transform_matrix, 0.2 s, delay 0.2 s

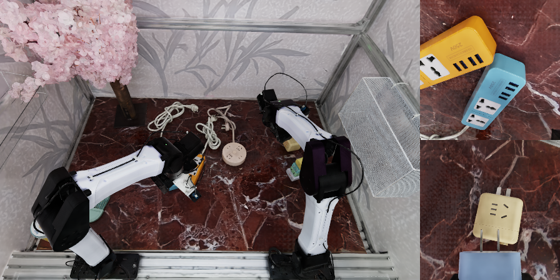R 454 -311 127, 30 -54 -79, -90 -43 -4, 41. L 268 103 121, 29 7 -95, -66 74 -15, 92. Camera -94 1 854, 57 -2 -82, 0 -100 2
right matrix: 0.315 -0.901 0.298 0.454 -0.721 -0.432 -0.542 -0.311 0.617 -0.044 -0.786 0.127; gripper: 0.041
left matrix: -0.696 -0.655 0.293 0.268 -0.668 0.741 0.068 0.103 -0.262 -0.148 -0.954 0.121; gripper: 0.092

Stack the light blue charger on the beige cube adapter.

right matrix: 0.222 -0.958 0.181 0.462 -0.731 -0.286 -0.619 -0.338 0.645 0.006 -0.764 0.114; gripper: 0.028
left matrix: -0.696 -0.655 0.293 0.268 -0.668 0.741 0.068 0.103 -0.262 -0.149 -0.954 0.121; gripper: 0.093
